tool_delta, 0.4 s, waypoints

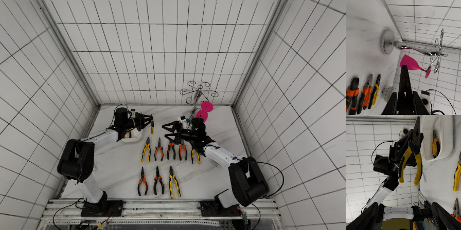R -35 656 438, -95 15 27, 14 99 -7, 79. L -136 702 562, 82 27 50, 18 -96 23, 20. Camera 899, 0 76 65, 100 0 0

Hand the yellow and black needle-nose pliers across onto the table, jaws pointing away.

R509487503511499505501 L472549495476495503480
